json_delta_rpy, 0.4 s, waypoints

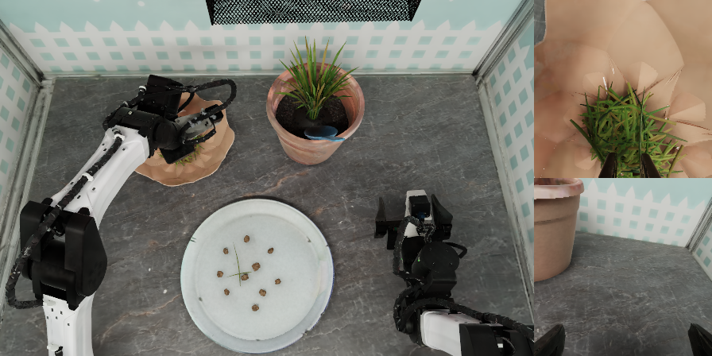R 360 -310 109, 98 -3 -22, 0 -98 17, 94. L 526 165 71, 41 -9 -91, -83 -45 -33, 15. Camera 58 -34 916, 40 1 -91, 0 -100 -1

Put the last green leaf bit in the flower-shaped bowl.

{"right": {"position": {"x": 0.0, "y": 0.0, "z": 0.2}}, "left": {"position": {"x": -56.9, "y": -22.9, "z": 58.5}, "rotation": {"roll": 0.3, "pitch": 1.9, "yaw": -1.3}}}
